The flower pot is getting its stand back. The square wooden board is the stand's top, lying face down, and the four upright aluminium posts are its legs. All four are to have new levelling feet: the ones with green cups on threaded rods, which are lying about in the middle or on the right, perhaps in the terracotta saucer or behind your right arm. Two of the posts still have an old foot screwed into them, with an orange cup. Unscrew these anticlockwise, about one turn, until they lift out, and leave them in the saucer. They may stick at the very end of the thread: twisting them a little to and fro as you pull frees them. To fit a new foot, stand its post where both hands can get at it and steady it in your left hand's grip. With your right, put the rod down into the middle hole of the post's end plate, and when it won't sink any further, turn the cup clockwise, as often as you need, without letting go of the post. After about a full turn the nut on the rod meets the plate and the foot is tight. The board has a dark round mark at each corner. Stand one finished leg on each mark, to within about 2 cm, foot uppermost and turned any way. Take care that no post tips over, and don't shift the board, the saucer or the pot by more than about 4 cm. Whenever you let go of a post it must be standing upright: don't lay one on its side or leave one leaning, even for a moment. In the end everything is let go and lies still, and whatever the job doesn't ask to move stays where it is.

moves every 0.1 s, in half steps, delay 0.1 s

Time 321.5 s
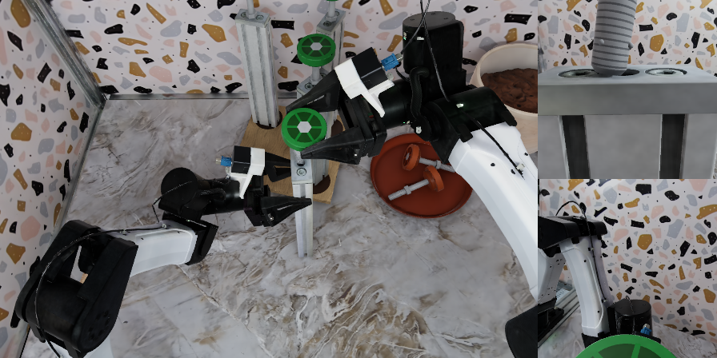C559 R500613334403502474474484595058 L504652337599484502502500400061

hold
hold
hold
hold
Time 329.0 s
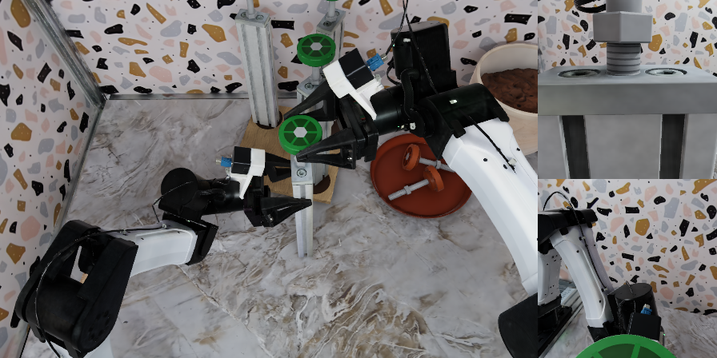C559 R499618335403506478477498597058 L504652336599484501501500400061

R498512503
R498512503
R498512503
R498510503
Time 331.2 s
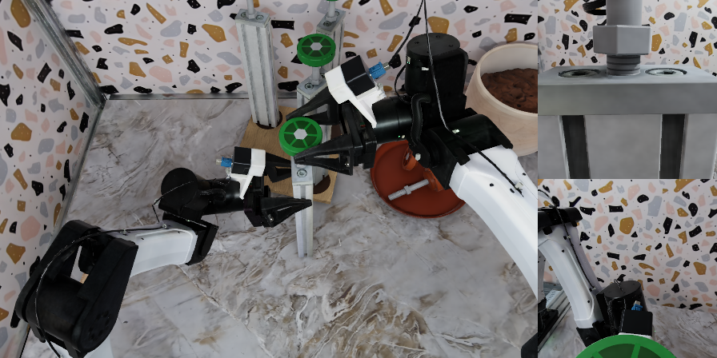C559 R499619335400506497497498600058 L504652336599484501501500400061

R518496556494624505490
R526502552493628502490
R533508550493628500490
R539508542494626501490
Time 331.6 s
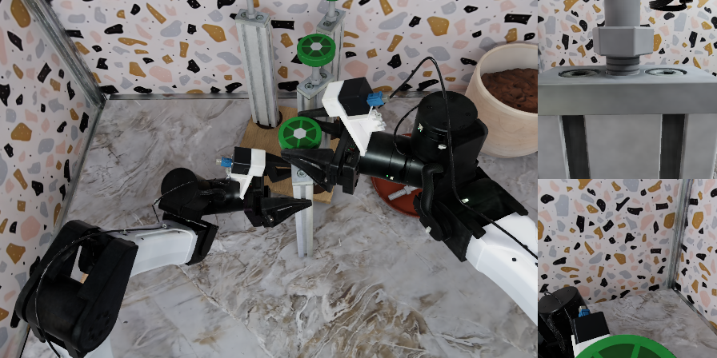C559 R499619337413506550550500587058 L504652336599484501501500400061

R544510535494624501490
R550510527496622499490
R553508520497620500490
R554508511497622500490
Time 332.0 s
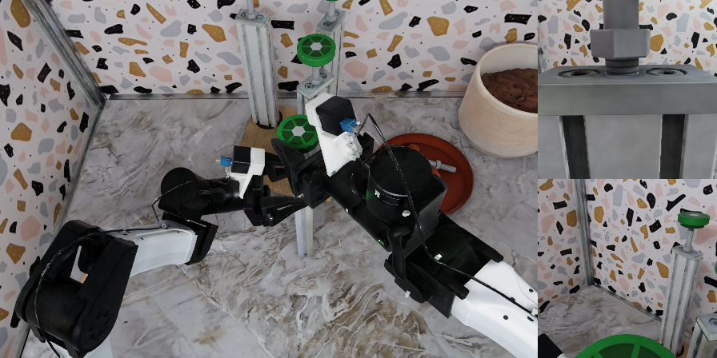C559 R499619339452506587587500548058 L504652336599484501501500400061

R555508506497624500490
R553508500498626499490
R550508490498626499490
R541508486499610494490
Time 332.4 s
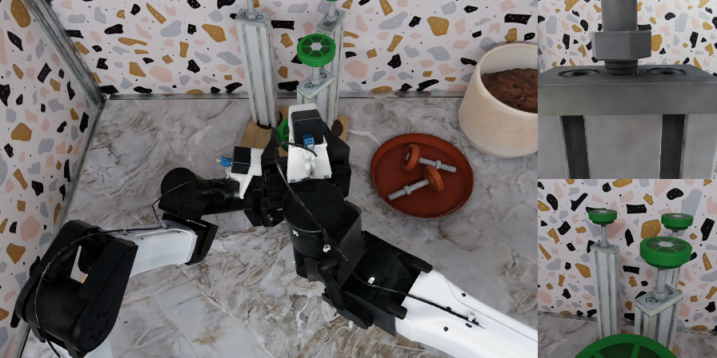C559 R501619340505506600600500495058 L504652336599484501501500400061

R534508481502594491490
R523510482500562493490
R510512487498536493490
R504510491498518496490
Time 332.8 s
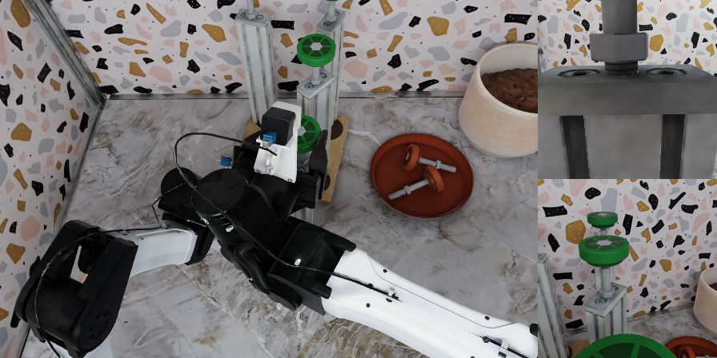C559 R502619340539506592592500461058 L504652337599484502502500400061

R502506491498512496490
R500504493500508497490
R496502495500506497490
R496502495
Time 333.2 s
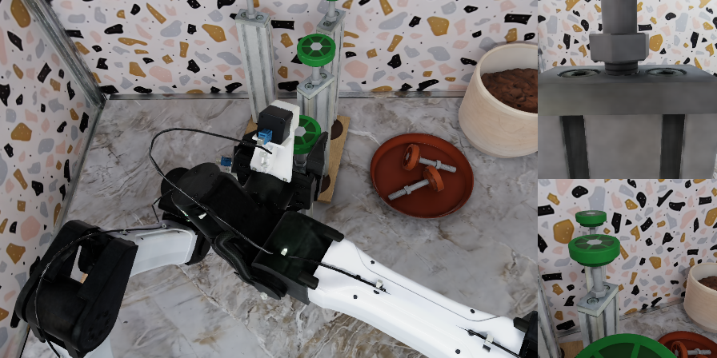C559 R502619340542507590591500458058 L504652336599484501501500400061

R496502495
R496502495
R497502498
R497502498
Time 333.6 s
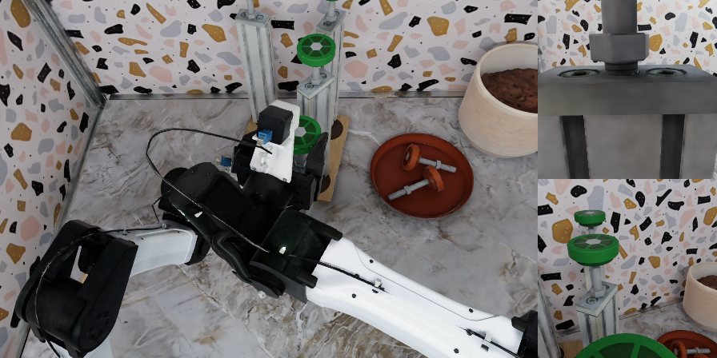C559 R502619340543507590590500457058 L504652336599484501501500400061

R497502498
R497502498
R497502498
R497502498
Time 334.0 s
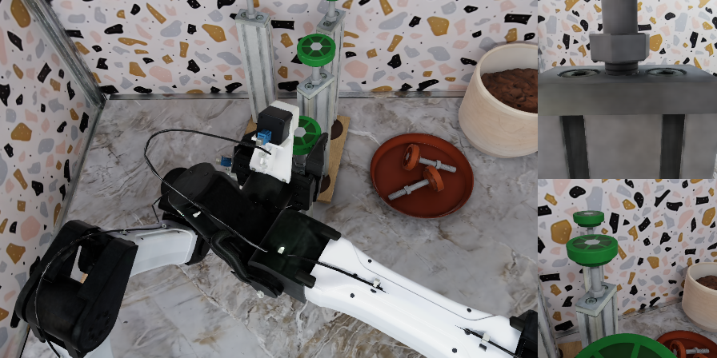C559 R502619340544507590590500456058 L504652336599484501501500400061

R497502498
R497502498
R497502500
R497502500
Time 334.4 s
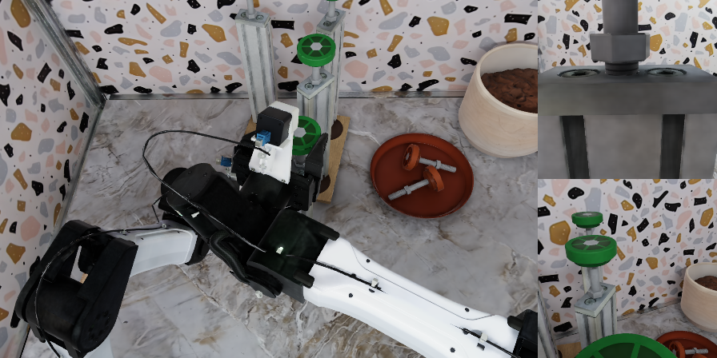C559 R502619339544506590590501456058 L504652336599484501501500400061

hold
R497502500500498497534
R497502500500498497534
R498502499501498498529
R504492501
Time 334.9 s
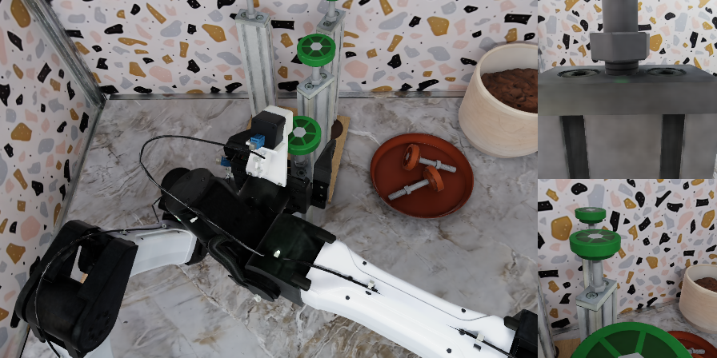C559 R500621339543506590590496457089 L504652337599484501501500400061

R509488504504502508500
R510490503
R509490502
R504488501501494506500
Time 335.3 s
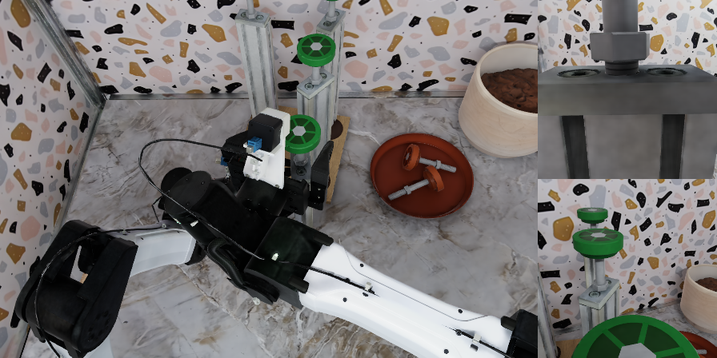C559 R500621339543506590590498457089 L504652337599484502502499400061

R500486503501490506500
R498482506502478507500
R495474506504466508500
R482466507508434506500
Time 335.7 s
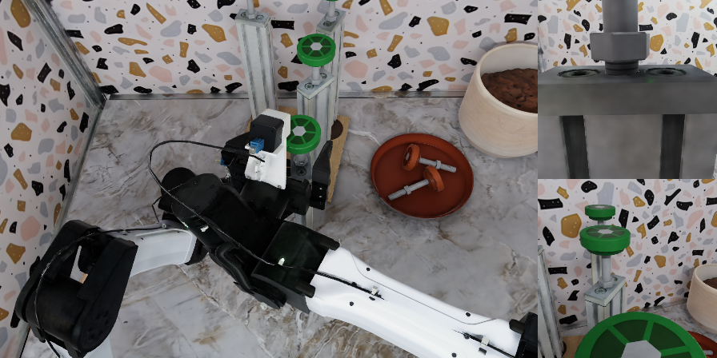C559 R500622339536507593593496464089 L504652337599484502502499400061

R468452506512406507500
R458458496512384507500
R450462487508370509500
R445474477507368508500
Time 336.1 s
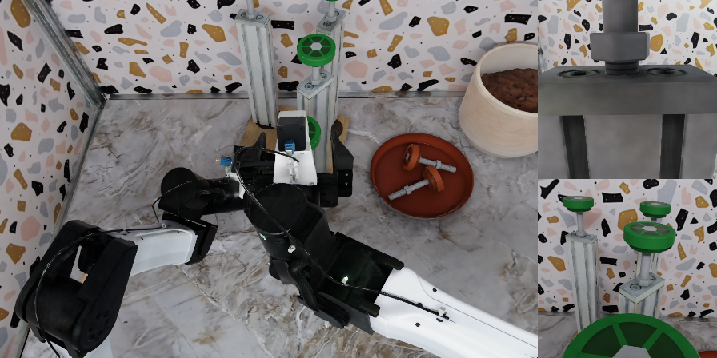C559 R501622340492509599600497509089 L504652337599484502502499400061

R442486467504366505500
R441490459505368504500
R446492449505368504500
R451488441506368505500
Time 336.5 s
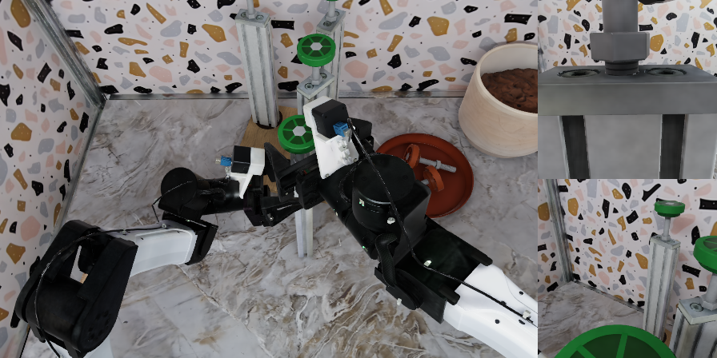C559 R500622341441510580580500560089 L504652337599484502502499400061

R461484436506368505500
R468484436508364506500
R475482436508362506500
R488482439507368508500
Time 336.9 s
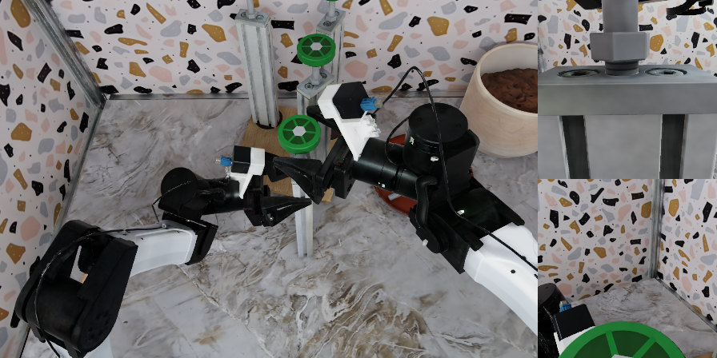C559 R498621339407508535535503594089 L504652337599484502502499400061

R499486437504374508500
R503494452501404506500
R504502468498434503500
R504506478494462501500
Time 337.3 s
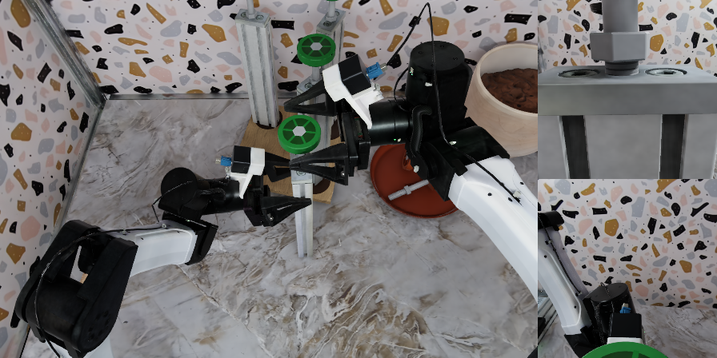C559 R497619336401504488488500599089 L504652337599484502502499400061

R503506490496478499500
R503504500496488499500
R501504506497494500500
R502508504496496499500
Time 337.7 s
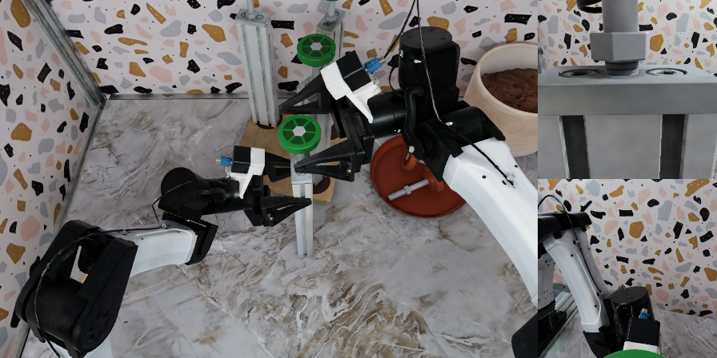C559 R497618335402504481481498598089 L504652337599484502502499400061

R502510504494496501500
R502510504494496501500
R502508504494496501500
R502512504493498500500
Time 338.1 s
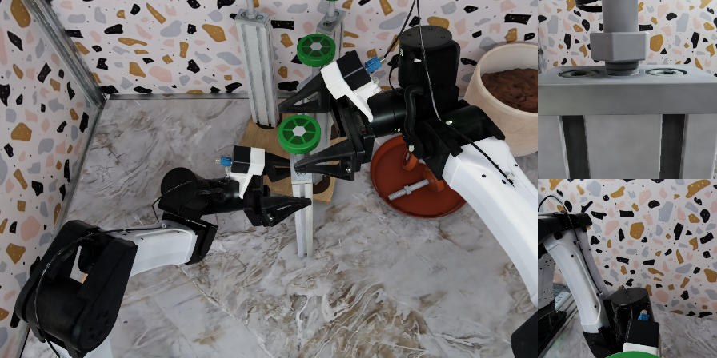C559 R497617335402504480480497598089 L504652337599484502502499400061

R502512504494498498500
R502512504494498498500
R500508503
hold
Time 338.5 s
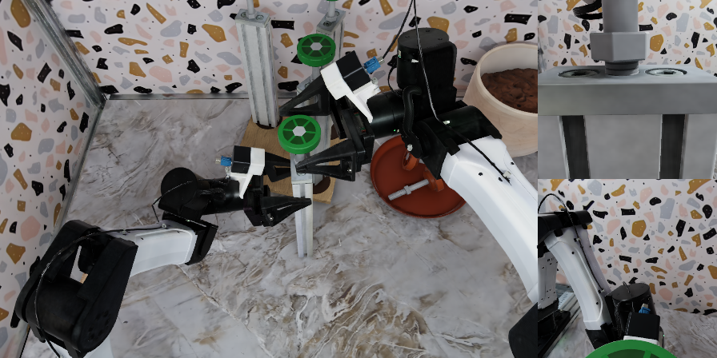C559 R498621336402504479479503598089 L504652337599484502502499400061

R501488496
R501486496
R500490497
R500494497
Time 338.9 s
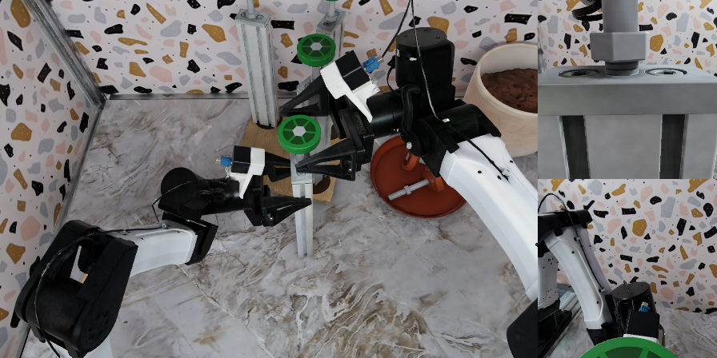C559 R498620336402504479479501598089 L504652337599484502502499400061

R500496497
hold
hold
R501498498500500500460
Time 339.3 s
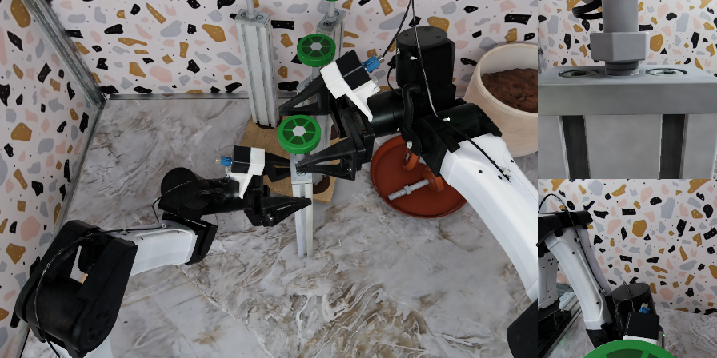C559 R498619336402504479479501598089 L504652337599484502502499400061

R501498498500500500460
R500498497500500500460
R500498497500500500460
R500498497500500500460
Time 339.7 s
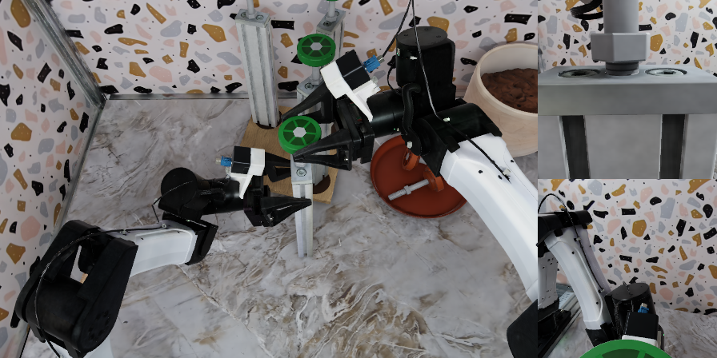C559 R498619336402504479479501598058 L504652336599484501501500400061

R500498497500500500460
R499496502502508501490
R499496504503514500490
R496490512504536501490
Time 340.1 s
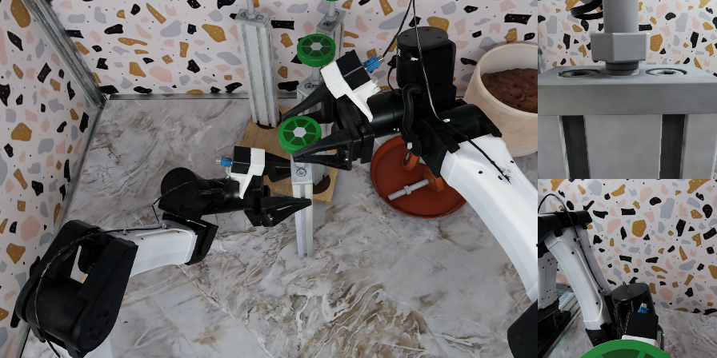C559 R498619336402504481481500598058 L504652336599484501501500400061

R496486522503554502490
R504486535500588503490
R512486554498616506490 L499500504
R521492556496630505490 L499500504
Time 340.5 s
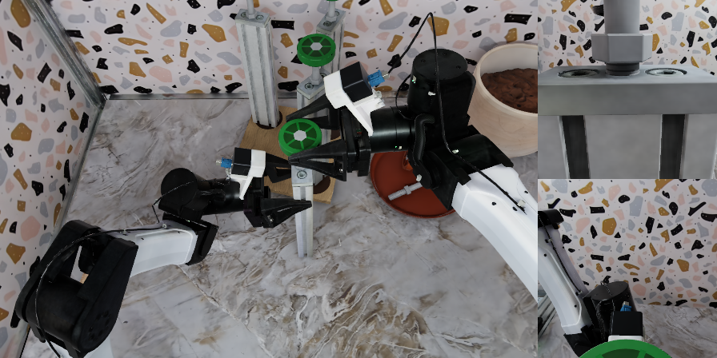C559 R498619336401505511511499599058 L504652336599484500500501400061

R531498556495634504490 L499502504
R537500550495630504490 L499500504
R544502545495626506490 L499500504
R547502538495624506490 L499502504
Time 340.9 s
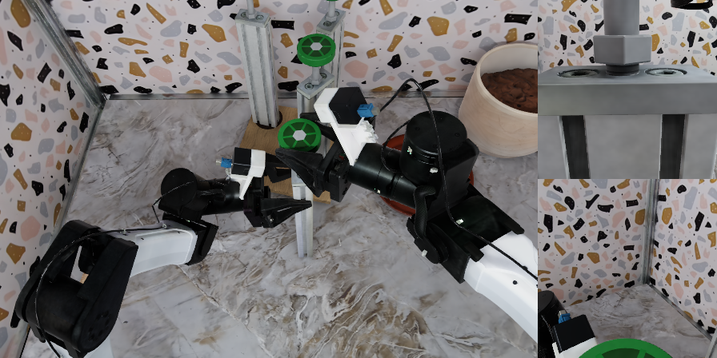C559 R498620338423507563563499577058 L504652336599484500500501400061

R550502530498622506490
R554502521500622507490
R556500512501624506490
R554500508501626506490
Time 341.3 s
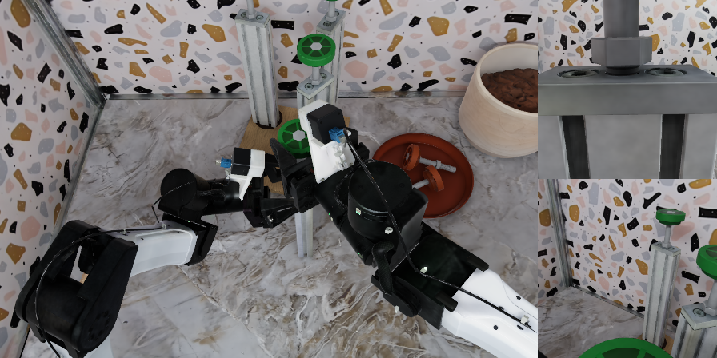C559 R499620339465507593593498536058 L504652336599484500500501400061

R554500501501630506490 L499502504
R549502492503624502490 L500500503
R544502481506616499490
R532502481506586499490
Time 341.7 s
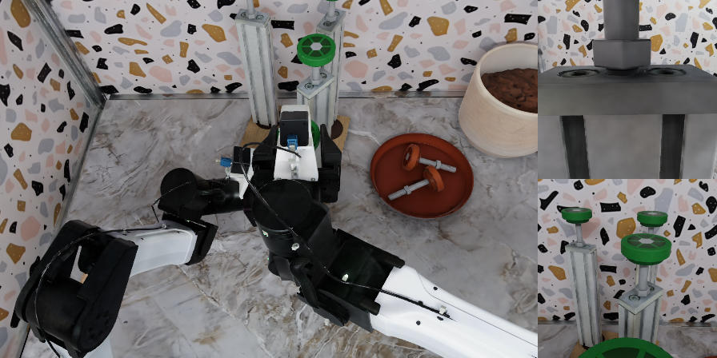C559 R501620340519506598598499481058 L504652336599484501501500400061

R518504486504560498490
R510504487501536498490
R504502491503522500490
R500500493503514500490
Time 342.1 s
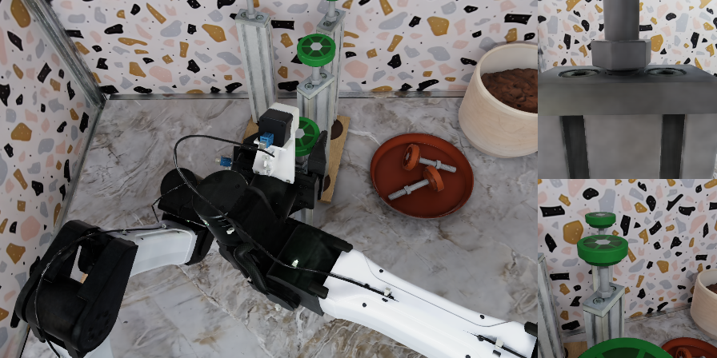C559 R502620340539505592592499461058 L504652337599484502502500400061

R498498493503510500490
R498498493503510500490
R499498492504508501490
R499498492503508500490
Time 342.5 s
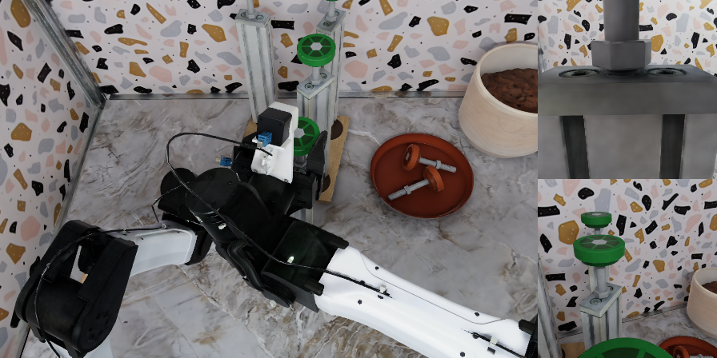C559 R502620340540505592592499460058 L504652337599484502502500400061

R499498492503506500490
R498498493504506501490
R498498493
R498498493
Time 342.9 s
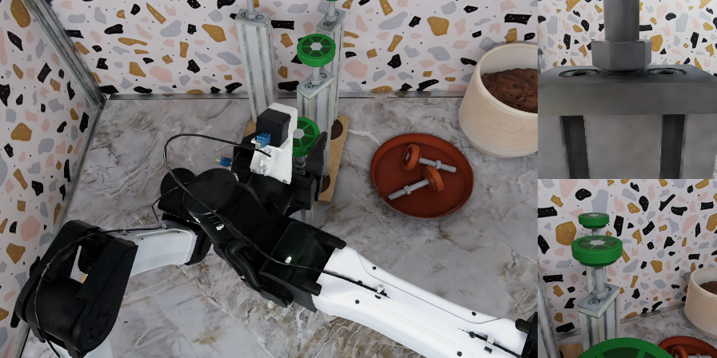C559 R502620340542504591591499458058 L504652336599484501501500400061

R498498496
R498498496
hold
hold
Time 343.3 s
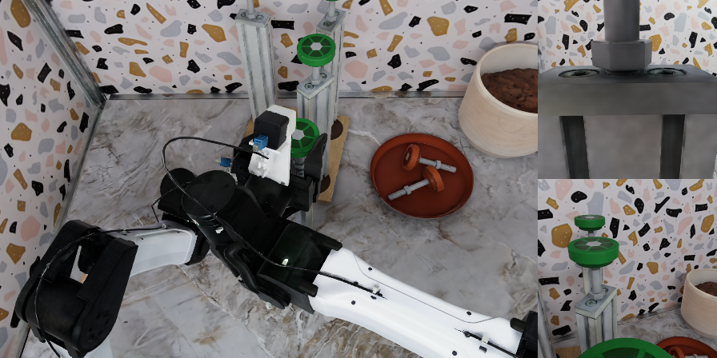C559 R502620340543503590590499457058 L504652336599484501501500400061

hold
R498498499499498502534
R497498500499498502534
R497498500499498502529
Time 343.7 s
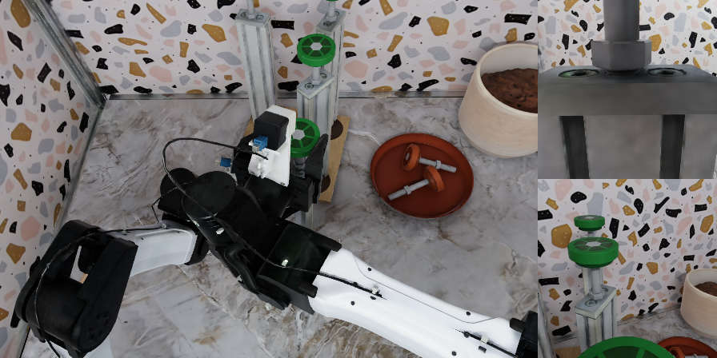C559 R500619338542503591591500458089 L504652337599484501501499400061

R507502508
R512506511
R510504510
R507502508
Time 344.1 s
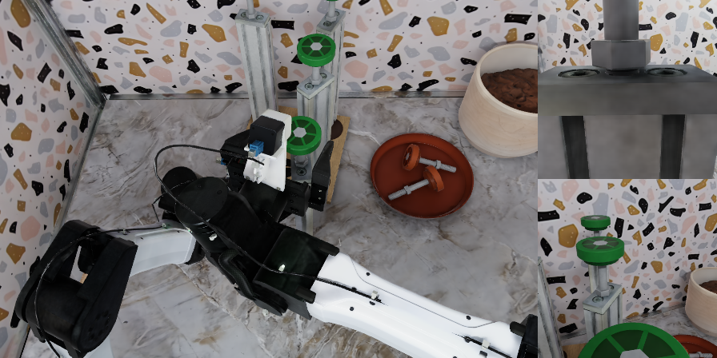C559 R500620338542504591591500458089 L504652337599484501501499400061

R501498508500492500500
R494496505500484503500
R488492506502464501500
R485480506505448504500
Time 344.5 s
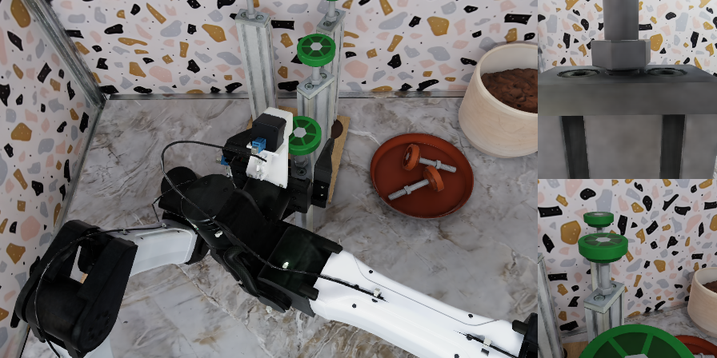C559 R499621339536505593593498464089 L504652337599484501501499400061

R474472501508416503500
R458466496509390504500
R454476485508376503500
R447484478506372502500
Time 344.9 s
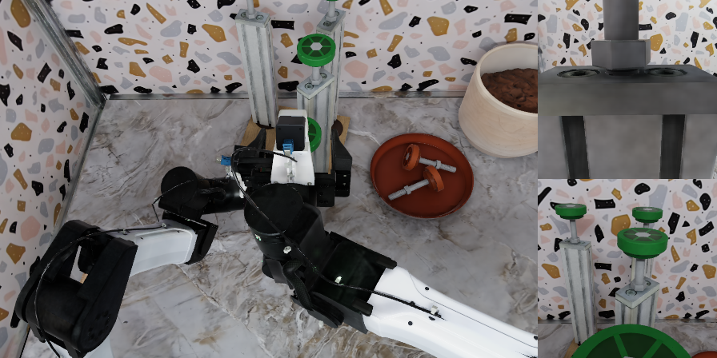C559 R501620340496507600600499504089 L504652337599484501501499400061

R444494471504372501500
R440500463504374498500
R444502455505374496500
R449502444507376498500
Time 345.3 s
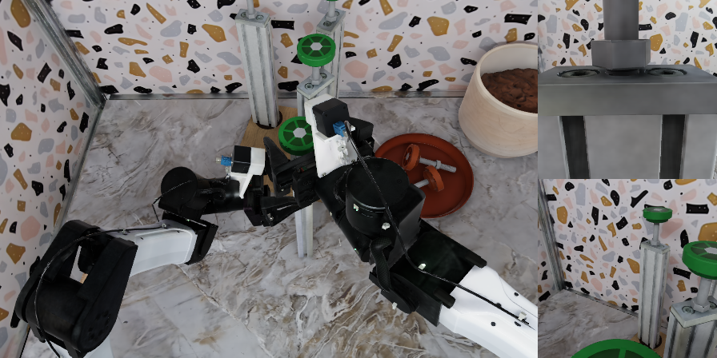C559 R500619341446507584584502554089 L504652337599484501501500400061

R458502439508374499500
R465502434508374499500
R468502439510370500500
R475498439512368501500
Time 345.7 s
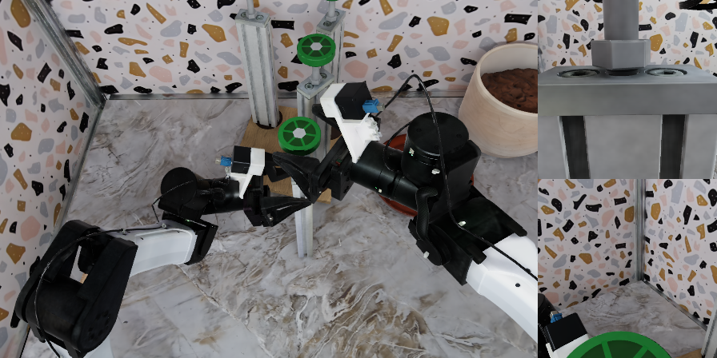C559 R499620339411507545545504589089 L504652336599484501501500400061

R487498440510374503500
R499502442506382505500
R502508454505412504500
R502514471502438501500
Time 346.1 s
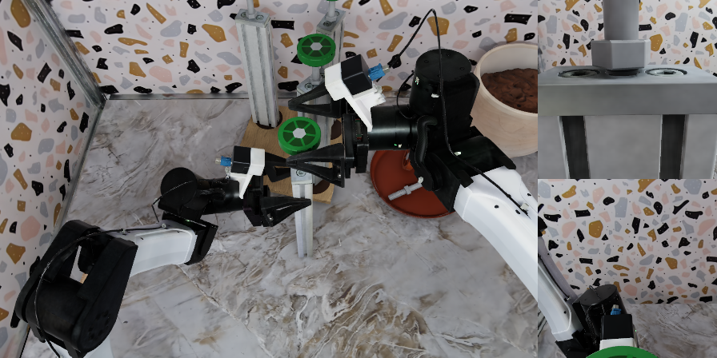C559 R498618337400504494494502600089 L504652336599484501501500400061

R502516481502464501500
R499514492502480501500
R500516497502490501500
R498512506502494501500
